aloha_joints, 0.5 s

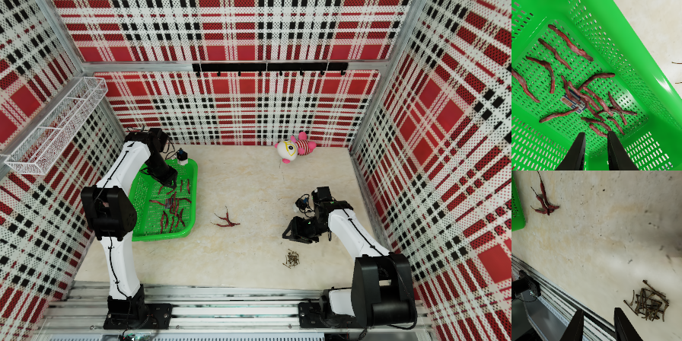R joints 5 77 47 -53 -37 6, 223 -184 102, 6 61 -79, 2 -79 -61, 26. L joints -3 123 119 -83 7 33, 426 261 139, 4 -11 -99, -59 -80 7, 19. Camera -127 -70 878, 64 0 -77, 0 -100 0
[-0.059, 2.151, 2.075, -1.442, 0.121, 0.568, 0.22, 0.085, 1.337, 0.818, -0.924, -0.653, 0.112, 0.30]

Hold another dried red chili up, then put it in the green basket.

[-0.412, 2.029, 1.843, -1.301, 0.033, 1.005, 0.23, 0.200, 1.481, 0.970, -0.743, -0.706, 0.462, 0.30]
